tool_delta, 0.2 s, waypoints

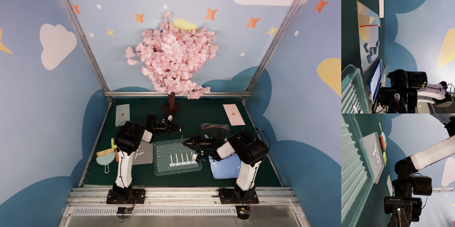R 83 760 388, -100 4 2, -4 -100 9, 4. L 54 766 501, 100 3 3, 3 -100 8, 4. Camera 883, 0 77 63, 100 0 0

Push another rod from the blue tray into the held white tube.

R500514505497501494496 L488513502497496507497
